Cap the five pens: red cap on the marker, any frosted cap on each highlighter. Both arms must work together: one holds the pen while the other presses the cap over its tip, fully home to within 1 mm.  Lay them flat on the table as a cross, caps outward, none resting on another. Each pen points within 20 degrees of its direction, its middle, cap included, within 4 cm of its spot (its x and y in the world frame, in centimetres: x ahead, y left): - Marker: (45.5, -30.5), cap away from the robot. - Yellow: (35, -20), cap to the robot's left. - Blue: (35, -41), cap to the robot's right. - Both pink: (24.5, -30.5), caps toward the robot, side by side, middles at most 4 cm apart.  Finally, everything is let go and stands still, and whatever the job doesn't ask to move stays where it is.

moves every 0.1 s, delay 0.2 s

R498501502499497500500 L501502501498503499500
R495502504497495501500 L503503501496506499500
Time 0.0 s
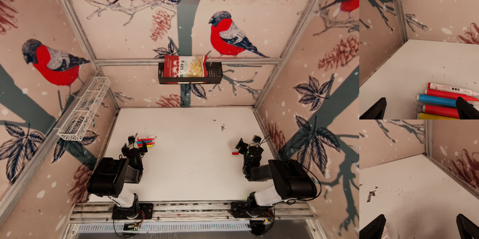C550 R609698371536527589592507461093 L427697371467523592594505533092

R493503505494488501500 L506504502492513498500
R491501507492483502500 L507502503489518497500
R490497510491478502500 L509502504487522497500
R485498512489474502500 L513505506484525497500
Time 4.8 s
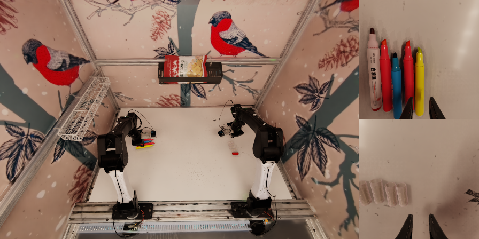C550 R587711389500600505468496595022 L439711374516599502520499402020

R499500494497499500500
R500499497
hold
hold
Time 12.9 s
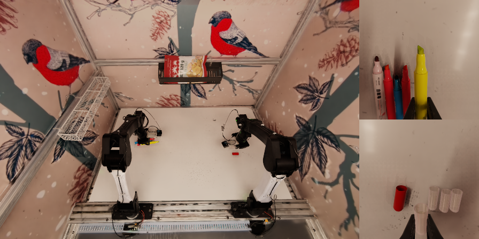C550 R590711369500600503475497597015 L450709375517599501516498401014

R472483512517496507490 L538478499503488500490
R477483511516497506490 L531480500503491500490
R477481516517497507490 L531480502504489500490
R475481518519497507490 L532479505504487500490
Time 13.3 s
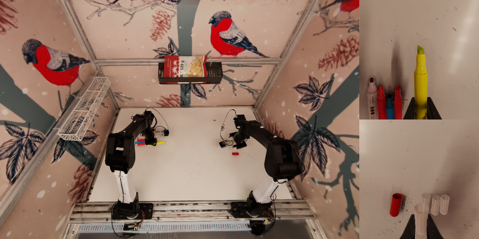C550 R585709369497599512472488595015 L461708373516599499522496402014

R470481518521496508490 L538478506505485500490
R475481516518497507490 L531480505505488499490
R475479519519497507490 L531483504503488499490
R474478522520497508490 L531485504503487499490
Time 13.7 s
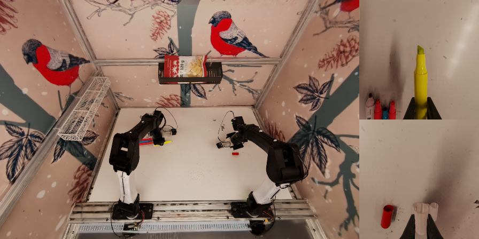C550 R579709371493597522470477593015 L473706372515599501529497404014

R470479521522496508490 L538484506503486500490
R475478519519497508490 L530490503501489500490
R474476521520497508490 L531493502500490500490
R472473524522497509490 L530494501500489501490
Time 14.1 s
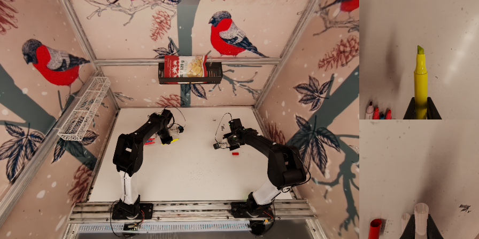C550 R573709373488594533469465588015 L484703373516599506536499407014

R468473523524496510490 L534492502500489501490
R462472525527495512490 L539491503500491500490
R458469529531495513490 L539492503500492500490
R454466533534494515490 L528494506500493501490
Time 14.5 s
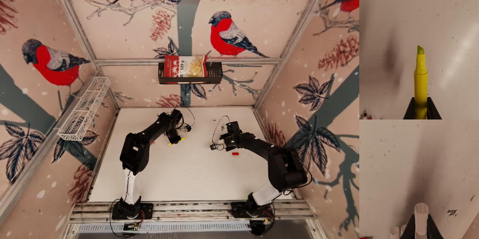C550 R567710375483588544469453582015 L496702373515599507542499409014

R452461536536494516490 L519495506500494501490
R452459538537495517490 L507495504499495501490
R451460538536495518490 L500494502500495501490
R452462535534495518490 L498494501500496501490
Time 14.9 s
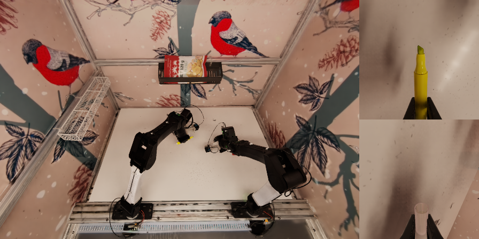C550 R556710379472575560469434568015 L506702375516598507545499411014

R457460532533495517490 L498494501
R465456528529496515490 L499494501
R469455524525498513490 L499494502
R472456520521499511490 L500494502
